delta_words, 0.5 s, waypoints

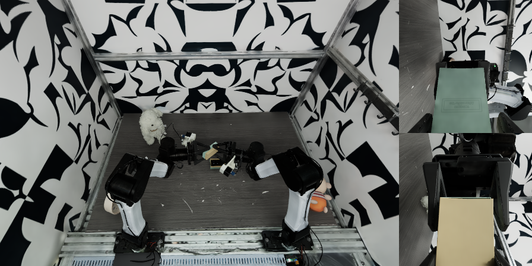R 75 719 477, -97 -4 22, 4 -100 0, 50. L 37 714 460, 99 4 14, 5 -100 -3, 64. Camera 886, 0 78 63, 100 0 0

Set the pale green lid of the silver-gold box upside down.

R up 3 tipaway 0 close 3 L down 1 tipnear 1 open 19
